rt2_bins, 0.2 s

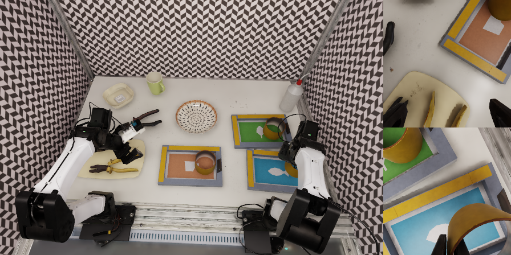R 226 -394 100, 34 -17 -92, -45 -89 0, 7. L 230 217 138, 32 -46 -83, -81 -58 1, 88. Camera -191 -28 926, 55 3 -84, 4 -100 -1

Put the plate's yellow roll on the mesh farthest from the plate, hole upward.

0 128 129 123 128 128 128 253 128 128 128 128 128 128 1
